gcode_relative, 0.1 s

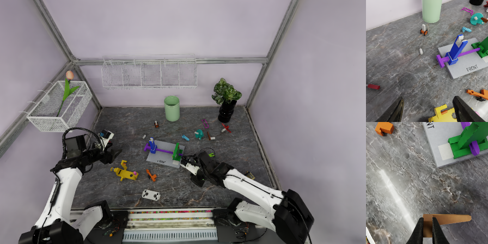R 180 -111 78, 27 43 -86, 85 -53 1, 14. L 285 280 185, 67 -43 -61, -55 -84 -1, 63. Camera -117 -55 878, 63 -1 -77, -2 -100 0

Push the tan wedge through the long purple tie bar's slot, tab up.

T1 G91 G1 X8.9 Y10.1 Z-1.9 A0.0 B-0.1 C2.2 S0.0
T2 G91 G1 X0.0 Y0.0 Z0.0 A0.0 B0.0 C0.0 S63.7
